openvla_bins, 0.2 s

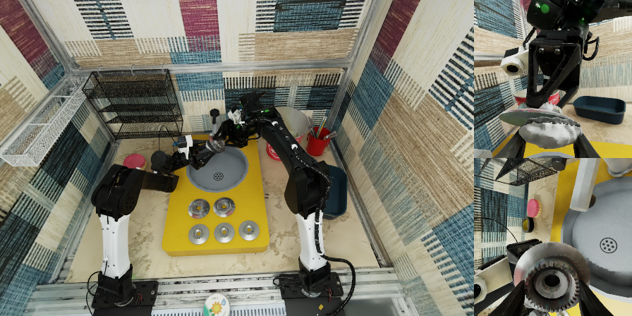R -58 -66 841, -73 26 63, 68 34 64, 52. L -95 -40 842, 92 -38 -6, 30 81 -49, 45. Camera 853, -2 -64 -77

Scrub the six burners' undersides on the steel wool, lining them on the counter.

120 125 117 129 128 129 78 128 128 128 128 128 128 112
